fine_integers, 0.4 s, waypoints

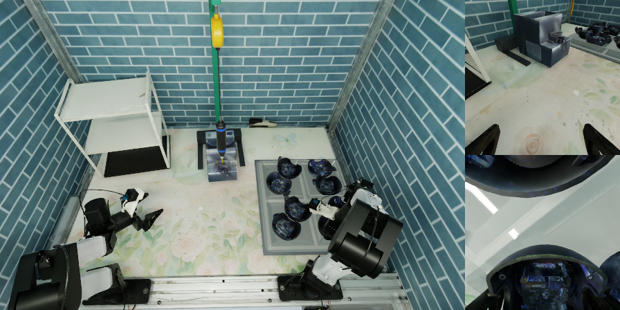R 188 -423 36, 4 8 -100, 79 -61 -2, 81. L 267 225 102, 67 -68 -29, -71 -70 1, 89. Camera -148 -47 896, 62 -2 -78, -2 -100 1
18812,-42293,3650,-27677,-13629,-1115,8139,26660,22483,10209,20397,-8461,15059,8944

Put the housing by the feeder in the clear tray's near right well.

19172,-42367,10286,-28008,-12752,-1578,8136,26639,22465,10200,20391,-8471,15074,9012
